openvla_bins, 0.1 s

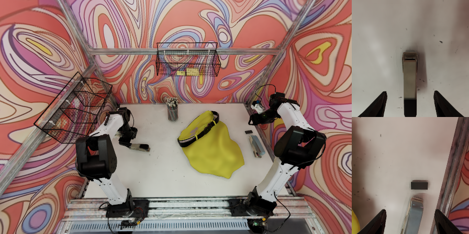R 509 35 821, -5 38 92, 98 -14 11, 66. L -276 154 795, 1 65 76, 17 -75 64, 66. Camera 795, 0 -64 -77

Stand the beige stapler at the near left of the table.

128 128 128 128 128 128 184 129 132 132 128 128 128 183
